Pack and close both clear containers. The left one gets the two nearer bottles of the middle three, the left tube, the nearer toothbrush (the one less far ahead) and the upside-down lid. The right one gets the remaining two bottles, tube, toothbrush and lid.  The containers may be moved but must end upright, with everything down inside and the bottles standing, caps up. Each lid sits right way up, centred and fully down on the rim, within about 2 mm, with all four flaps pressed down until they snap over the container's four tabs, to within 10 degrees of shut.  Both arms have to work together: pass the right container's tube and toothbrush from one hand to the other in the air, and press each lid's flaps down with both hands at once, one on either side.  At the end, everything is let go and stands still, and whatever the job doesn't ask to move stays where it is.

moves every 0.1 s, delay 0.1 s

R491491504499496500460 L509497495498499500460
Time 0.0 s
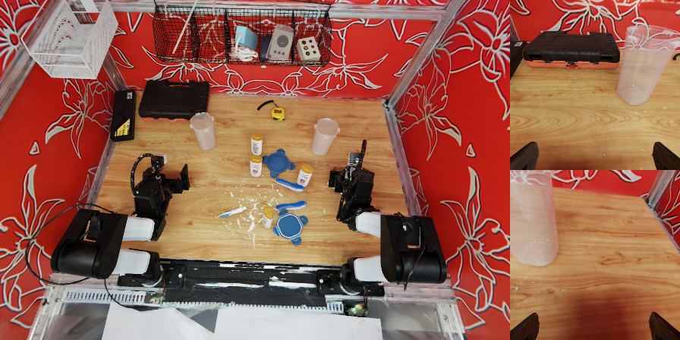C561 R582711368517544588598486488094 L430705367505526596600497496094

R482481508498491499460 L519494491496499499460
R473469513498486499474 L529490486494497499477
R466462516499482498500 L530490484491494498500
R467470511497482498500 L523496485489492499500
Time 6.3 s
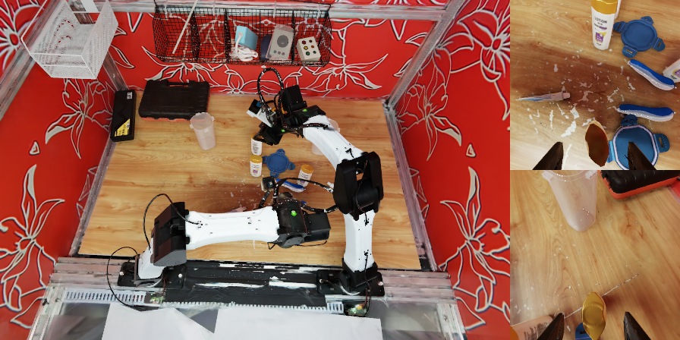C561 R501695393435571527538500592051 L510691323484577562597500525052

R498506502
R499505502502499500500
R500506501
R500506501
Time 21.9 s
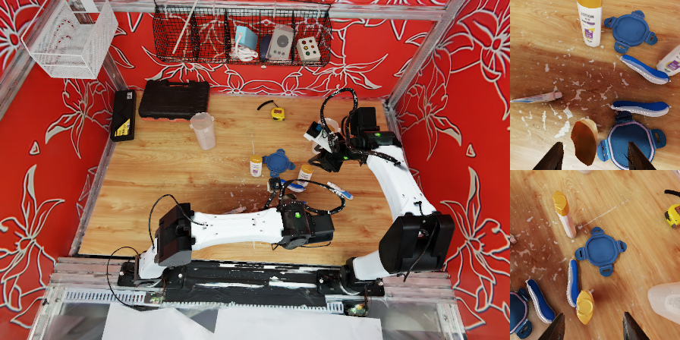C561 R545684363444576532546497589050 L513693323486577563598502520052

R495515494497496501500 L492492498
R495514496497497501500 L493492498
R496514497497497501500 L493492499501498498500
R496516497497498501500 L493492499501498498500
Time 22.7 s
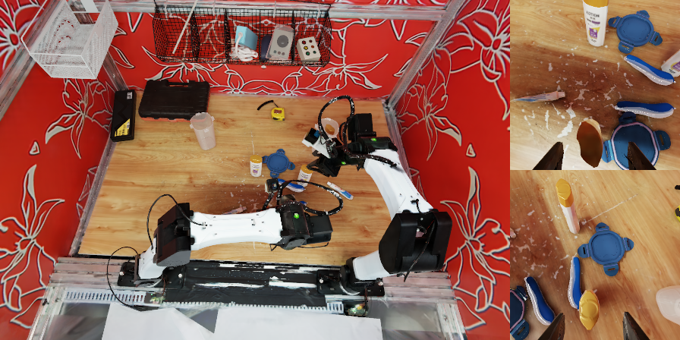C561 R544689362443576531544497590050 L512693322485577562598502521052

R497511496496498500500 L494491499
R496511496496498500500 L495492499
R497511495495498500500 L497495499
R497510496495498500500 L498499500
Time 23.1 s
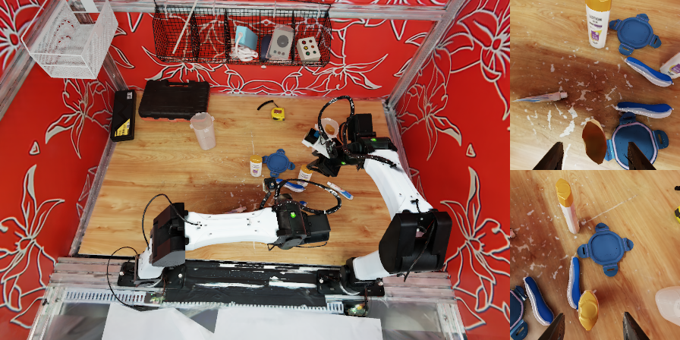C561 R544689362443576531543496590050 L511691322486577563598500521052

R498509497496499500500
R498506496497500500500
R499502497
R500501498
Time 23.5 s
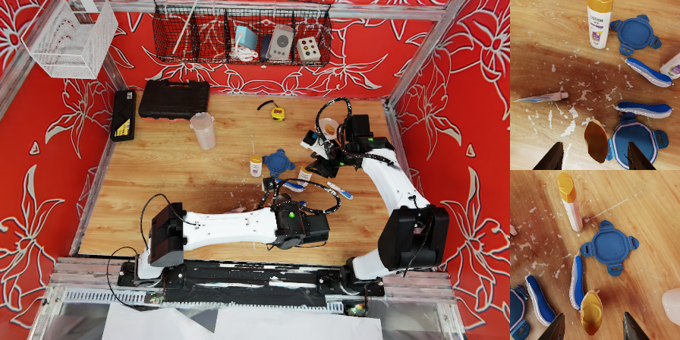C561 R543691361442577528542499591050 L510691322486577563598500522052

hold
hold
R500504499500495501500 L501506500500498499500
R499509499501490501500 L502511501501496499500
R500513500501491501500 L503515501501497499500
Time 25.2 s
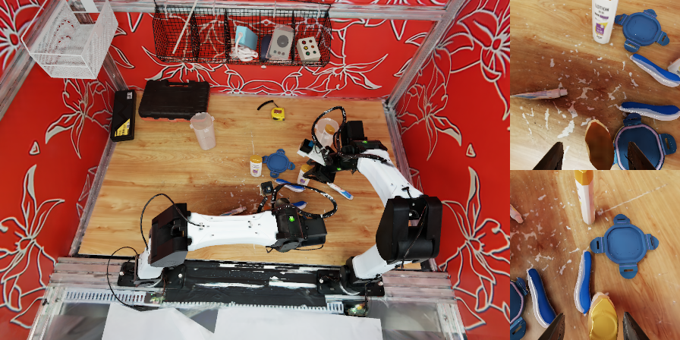C561 R542699359439577521533501594050 L510697322485576563597499524052

R503501504 L503508501
R501501502 L502504501
hold
hold
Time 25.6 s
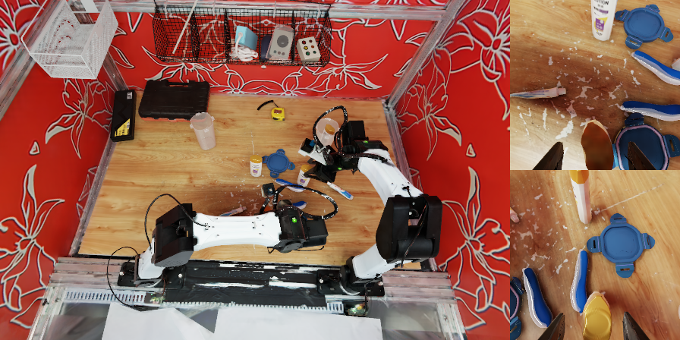C561 R543699360439577522534500594050 L510699322484576563597500524052

hold
hold
hold
hold
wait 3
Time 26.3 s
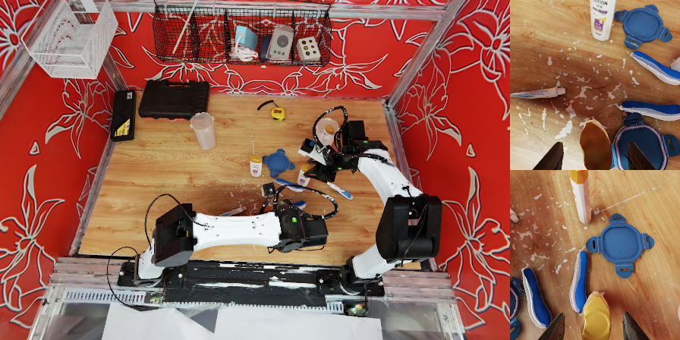C561 R543699360439576522534500594050 L511699322484576563597500524052

hold
hold
R500500500500500500460 L500500499500500500460
R500500500500500500460 L500500499500500499460
R500500500500500500469 L500500499500500499467
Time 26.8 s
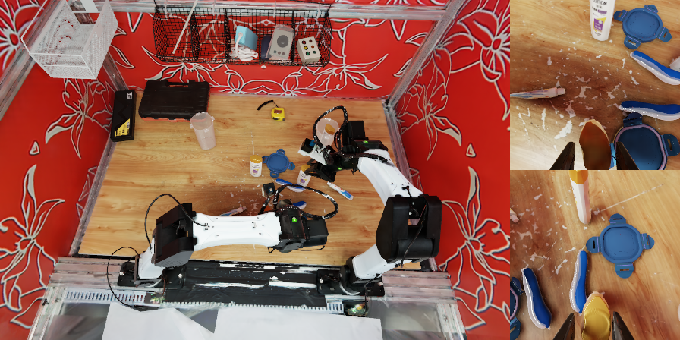C561 R543699360439576522534500594028 L511699322485576563597500524028

R500500500500500500477 L499500500500500500477
R500500500500500500477 L499500500500500500477
R500500500500500500477 L499500500500500500477
R500497500 L499494499
R500493499 L499487499
R500487500 L497481503500502500490
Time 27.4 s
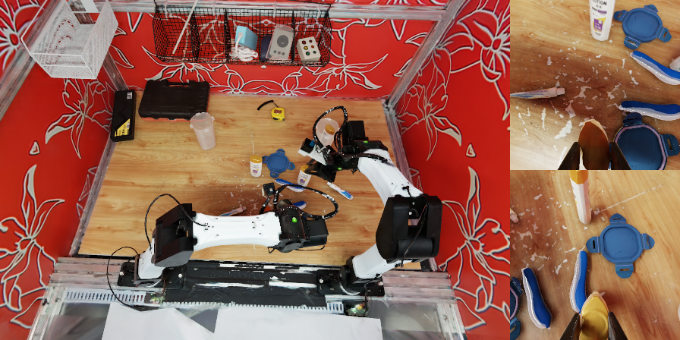C561 R543699360439576522534500594025 L511699322485577563597500524024

R500480500500501500490 L495475507501503500490
R502472503500504500490 L485471517502507500490
R503466507501507500490 L478464528502509499490
R505464509501508499490 L472462537503509498490
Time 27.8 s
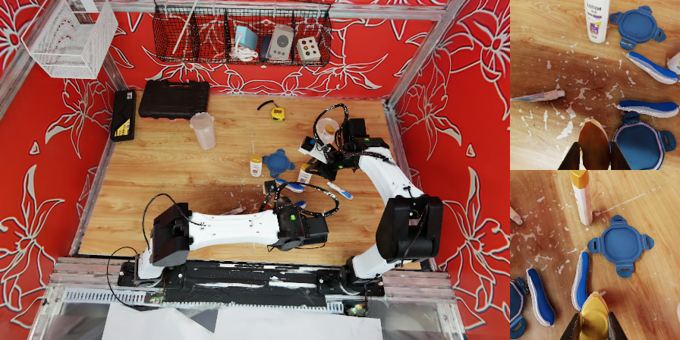C561 R543697361439577521535501594025 L510695323487577562598501520024

R507464511502509499490 L474465540503510499490
R509465512502510498490 L478472536503511500490
R511466513501511498490 L481476534503512501490
R513466514501511498490 L481475534503512500490
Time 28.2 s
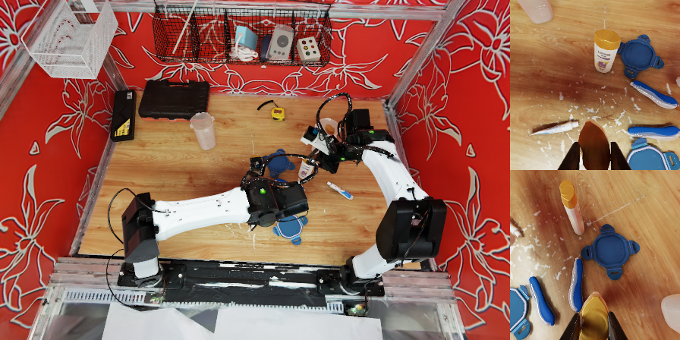C561 R543689364440576525540502592025 L501686336492576564599500513024

R513467515501511498490 L481473535503512499490
R513470516500511498490 L481471536503513498490
R513474516499512498490 L481471535503513498490
R513476516499512498490 L482472534503514498490
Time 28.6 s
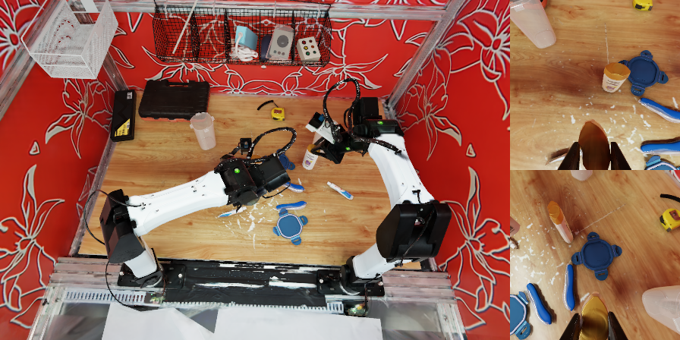C561 R546679368442575531548500588025 L493679347496576564600501504024

R513476516499512498490 L483472534503515498490
R513474517499512498490 L483472533503515498490
R513474518499512499490 L484471533503516498490
R514475517499512499490 L485469533504517497490
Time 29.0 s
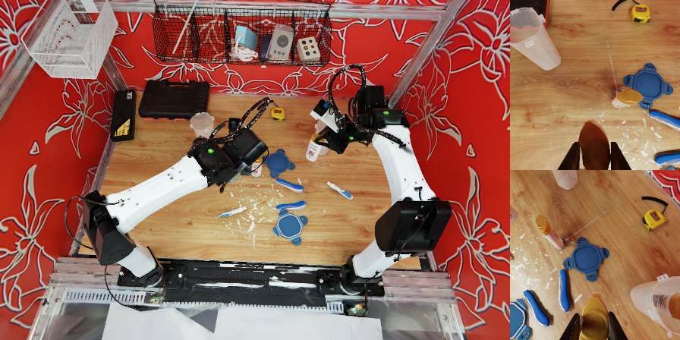C561 R548672373445576535555501584025 L485674357502577563600502494024

R514475517499512499490 L486464534505518496490
R513475517499512499490 L487458535506518495490
R513476518499512499490 L487456536507519494490
R513479518499512499490 L487458536507520495490
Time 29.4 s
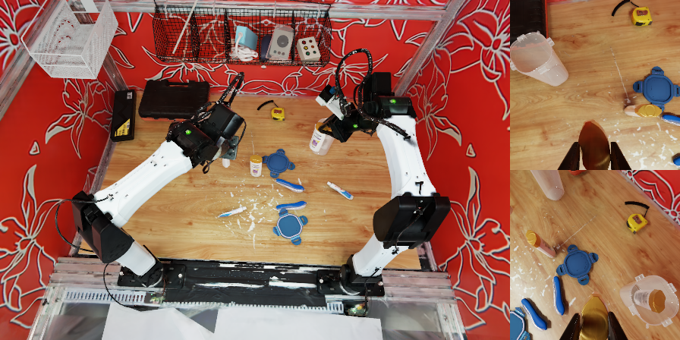C561 R550665379447575540562502578025 L477669368509579560598502482024

R514481518499512499490 L487465535506521496490
R515484518499512498490 L487473536505521498490
R515486519500512498490 L487481537503521499490
R515488519500512498490 L486485537503521499490
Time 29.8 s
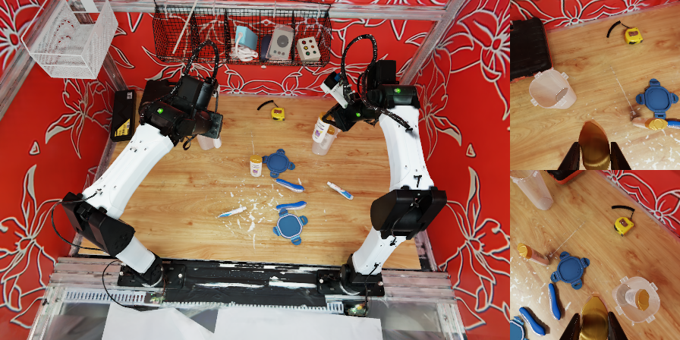C561 R553661384450575543568504573025 L469660379520577560595500468024

R515492520501512497490 L486488537503520499490
R516494521502511497490 L488490534503519498490
R515495519502510497490 L491491530504517498490
R515493519503509497490 L495492525504515498490
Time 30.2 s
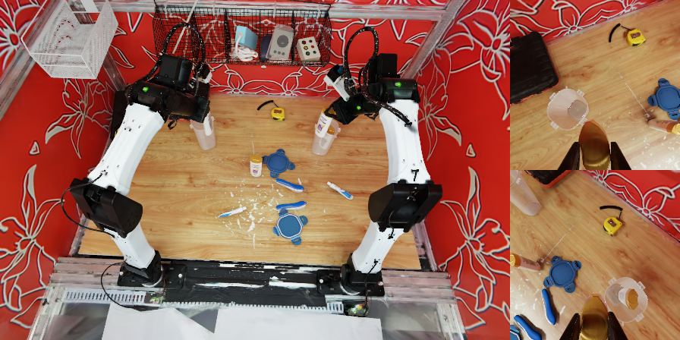C561 R555660389454576546574504567025 L461659391528578556589501455024

R513492515503507497490 L499491517504512498490
R511492512503506497490 L500490515504509498490
R510492510503505497490 L499490514505507498490
R510493509503505497490 L498491516505506497490
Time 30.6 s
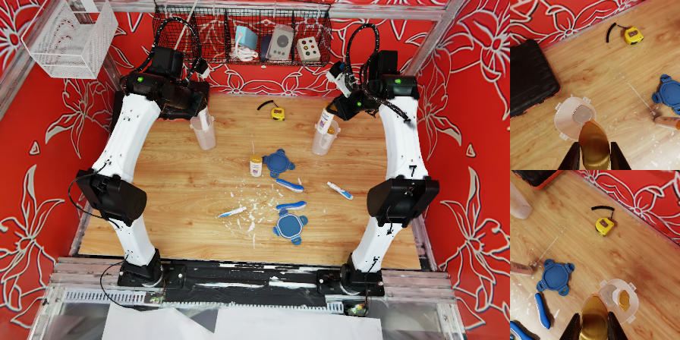C561 R557661393456576547576504565025 L459660396532579552585501447024

R510493509503505497490 L497493516504505497490
R510494509503505497490 L497493516504504497490
R510493509503505497490 L498492515504504497490
R510493509503505497490 L498492514505504497490
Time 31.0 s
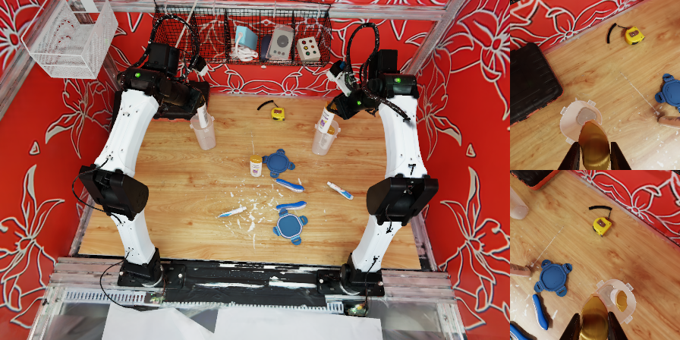C561 R557661394457577548577503564025 L458660399534579551583500444024

R510492509504505498490 L499491513505504497490
R509492508503504498490 L500492511505503497490
R509492507503504498490 L502491510505502497490
R508492506503504498490 L502491509505502497490
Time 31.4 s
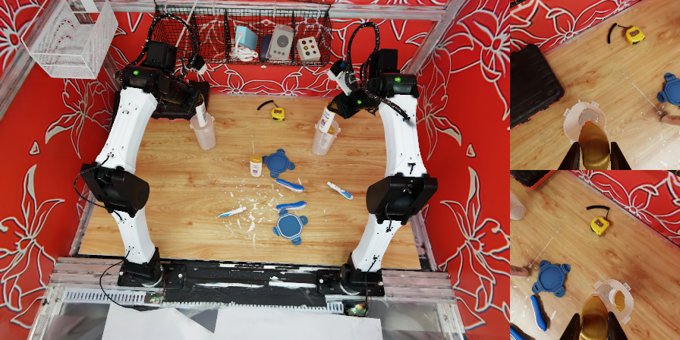C561 R558661395458577548578503563025 L456660400535579550582500443024

R507493505503504498490 L502491509505502497490
R507493504503504498490 L502490509505502497490
R507493505503503498490 L502491509504501498490
R506492504504503498490 L502493508504501498490
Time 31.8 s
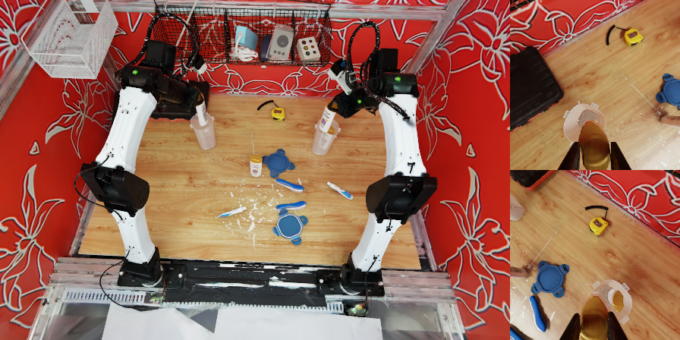C561 R559661395459577549578503562025 L457660401536578551581500442024

R505492504504502498490 L502495505503500499490
R503494503503501499490 L501499502
R501494502
R500494501
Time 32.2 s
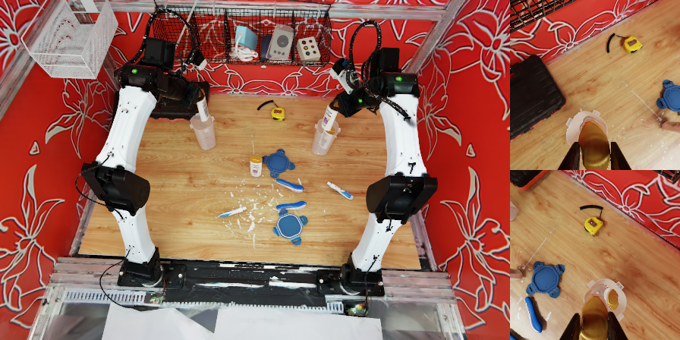C561 R560661396461577550580501560025 L457658403538576553581501441024

R499495500 L499502498
R499497500 L499502498
R499497499 L499500498
R499497499 L499500498
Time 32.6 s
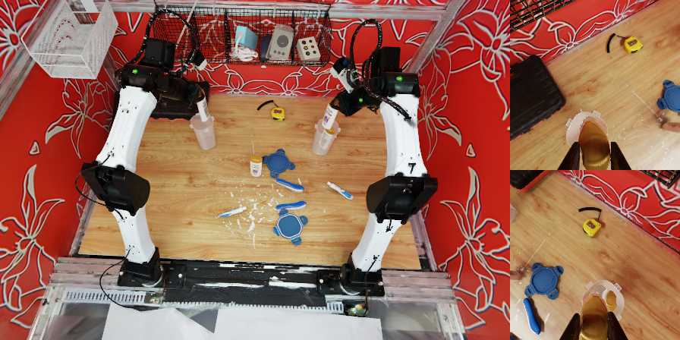C561 R560660397461577551580500560025 L457658403538576553581501441024

R499498498
R499498498 L499499498
R499498498 L499497499
R499498498 L499497499
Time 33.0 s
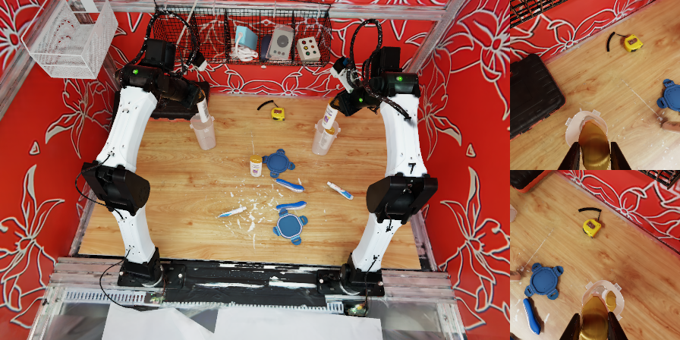C561 R560660397461576552580500560025 L457659403538576552581500441024

R499498498 L499497499
R500498499 L499497499
R499499499 L499497499
L500497499
L499497499
L500497499
L500497499
L500497499
L500497499
L500497499
R499505503502497500490 L502500502502505499490
R497508506504494500490 L504505504504509498490
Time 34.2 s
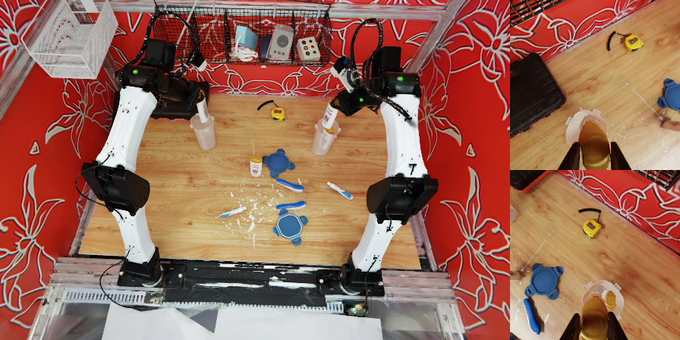C561 R560659396461576552580499560025 L457659402537577552581501441024

R498514506504495500490 L502513505504508498490
R499517507503497501490 L501519506503505498490
R500517506503499501490 L502521506503503499490
R500515506504499501490 L504519508504503499490
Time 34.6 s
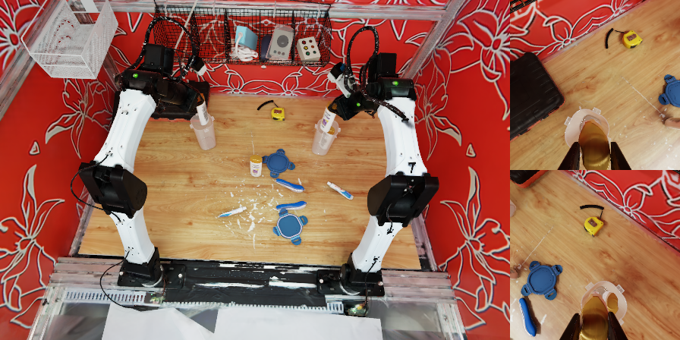C561 R560665397460576551578499562025 L456663402539576551579500439024

R501516506504499501490 L504520508504503499490
R501518506505499501490 L504521508505503499490
R501522506504499500490 L503525507504503499490
R501525506503499500490 L503528505503503499490
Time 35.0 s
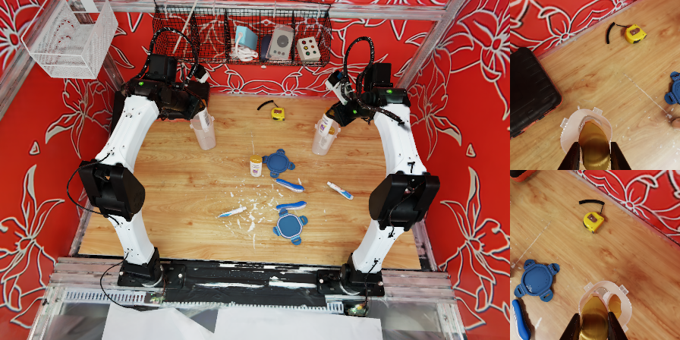C561 R560673397460576551578499563025 L456671403539576551579501439024

R502526506 L503529505503503499490
R502525505503499500490 L502528504503503499490
R502517504 L502520504503503499490
R502512505503499500490 L502515505503502498490
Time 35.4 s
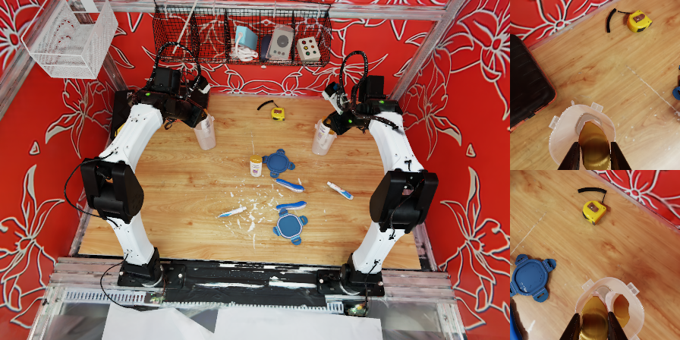C561 R560683397460577550578500563025 L456681402539577550579500438024

R502509505503500500490 L502512505504502498490
R502511503 L502514504503502498490
R502511502 L502514502
R502507502 L502509503
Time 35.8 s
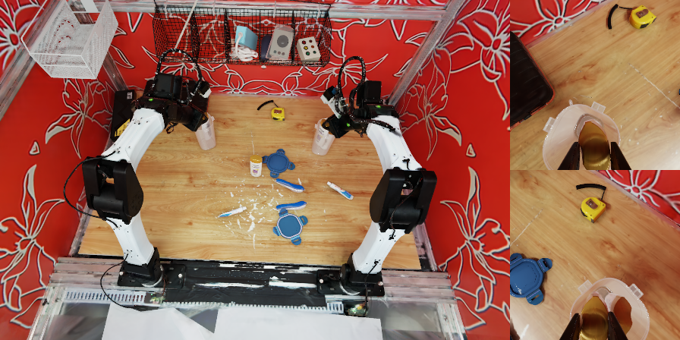C561 R560687397460576550578500563025 L456686402539577551579501438024

R501504501 L503507501
R500505499 L504508500501502499490
R499507497500499501490 L505510498
R498507497 L506511497499502499490
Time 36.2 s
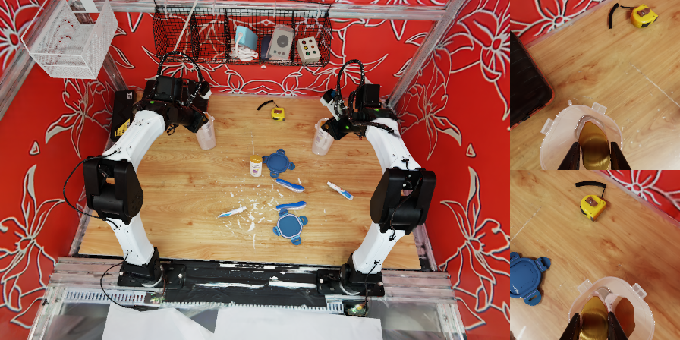C561 R560689397460576551578499563025 L456687403539576551579501438024

R497505498 L507510497
R497504498 L506507498
R498501499 L505506499
L505505499
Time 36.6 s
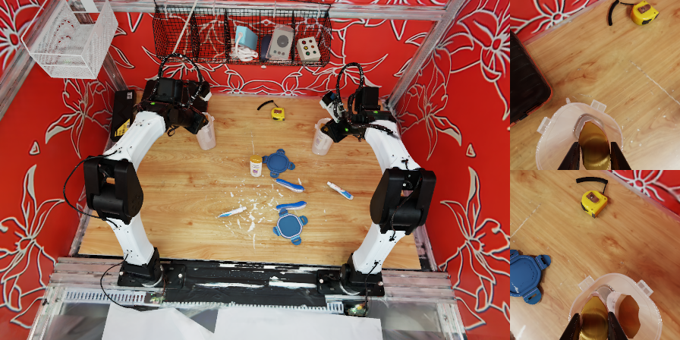C561 R560691396460576551578500563025 L456688402539577551579501438024

L505506499
L504506499
L504505499
L504503499
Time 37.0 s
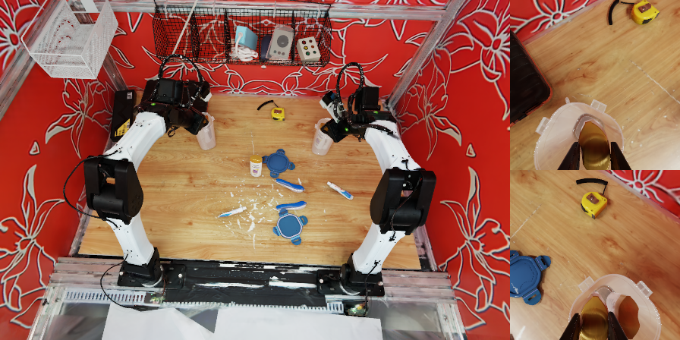C561 R560690396460576551578499563025 L456689402539577551579501438024

L504501499
L503501499
L502501499
hold
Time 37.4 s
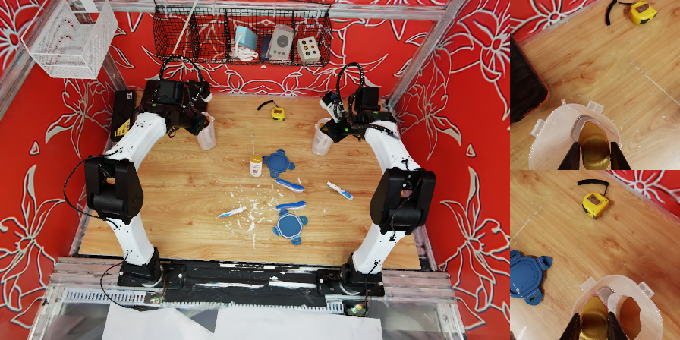C561 R559690396459576551578500563025 L457690402540576551578500438024

hold
hold
L500501500500500500514
L500501500500500500506
hold
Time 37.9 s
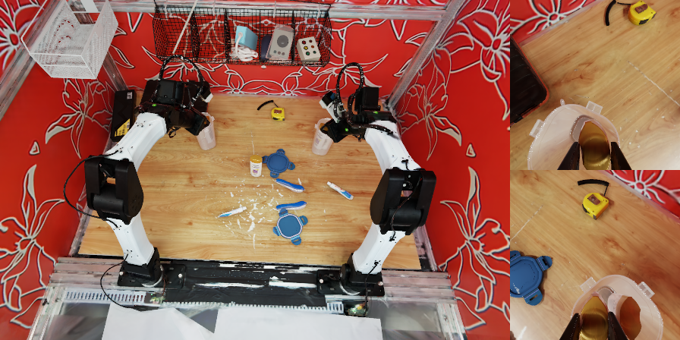C561 R559690396459576551578500563025 L457690402541576551578500437029

hold
L499502498
L499502498
hold
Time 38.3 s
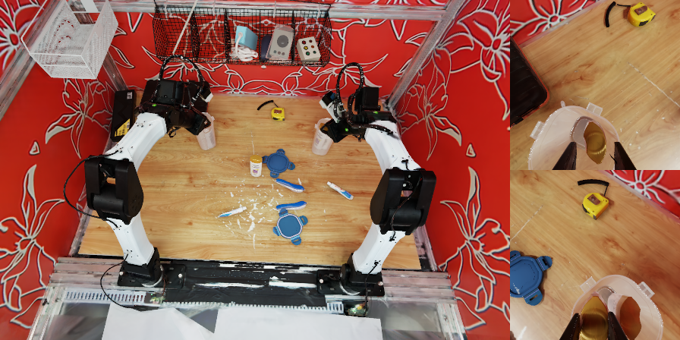C561 R559690396459576551578500563025 L457690402541576551578500437030

L499492499
L499484499
L500476498500502500500
L502467499501504500500
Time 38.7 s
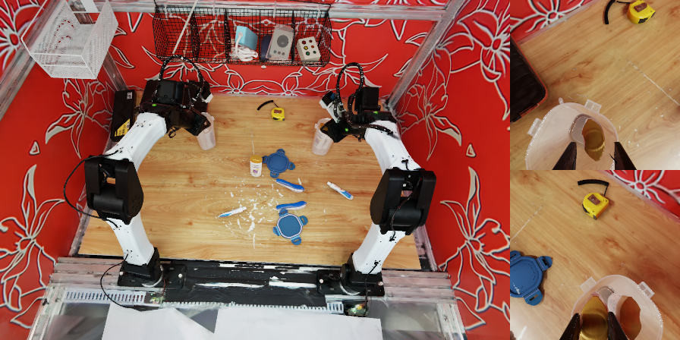C561 R559690396459576551578500563025 L457689402541576550578499437030

L512468492501511500520
L522472484500516501520
L532481475499520501511
L538485471498522501500
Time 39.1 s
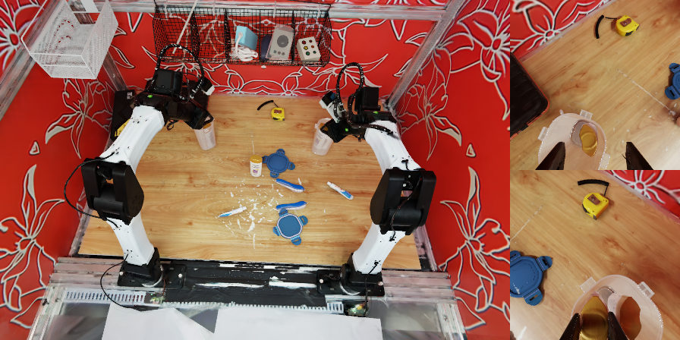C561 R559690396459576551578500563025 L461680401546575548572501430049

L535487472498520501500
L534485473499520501500
L534486474500521500500
L527490478499519500500
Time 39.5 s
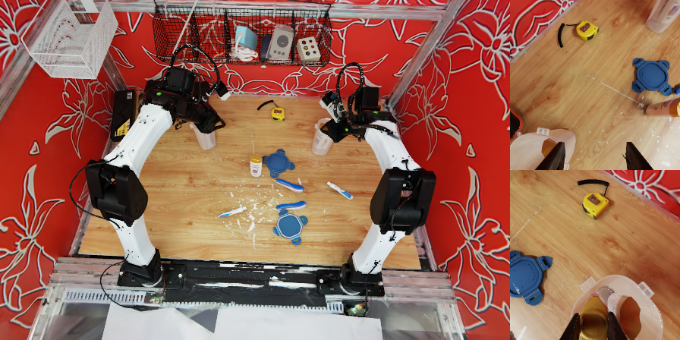C561 R559690396459576551578500563025 L473676392554576537556501417049

L528495478499521500500
L528500478498523501500
L531510476497526502500
L534519475496528502500
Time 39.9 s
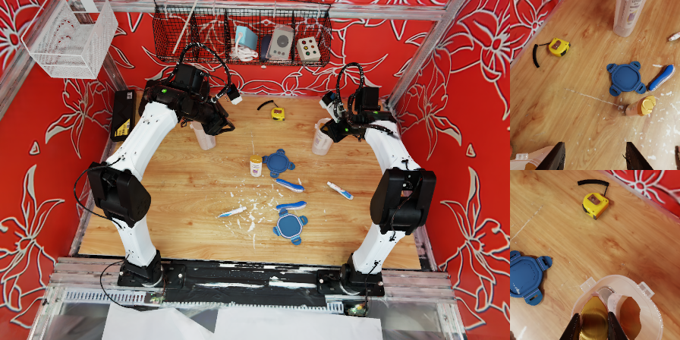C561 R559690396459576551578500563025 L482670385561574527537503407049

L534528472495528503500
L533530472495528503500
L524524479496521502500
L521523482497519501500
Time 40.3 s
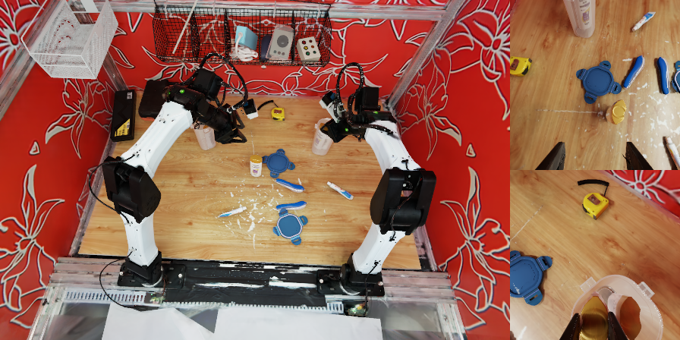C561 R559690396459576551578500563025 L493676377564576509511502401049

L518523484497518501500
L518524485497517501500
L512521490496512501500
L509521492496510501500
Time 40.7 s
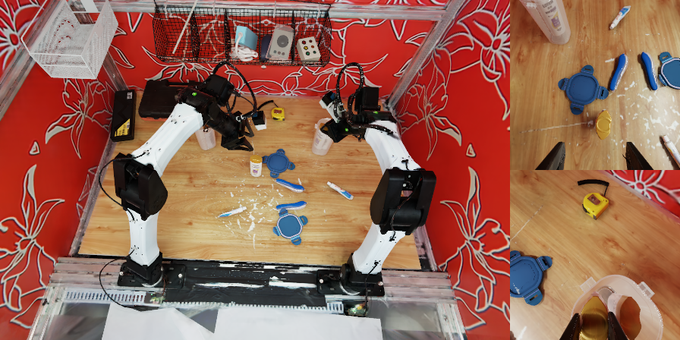C561 R559690396459576551578500563025 L499680372565576499495503400049

L505521495497508500500
L504523496496508501500
L503524497496507501500
L502526497495505501500
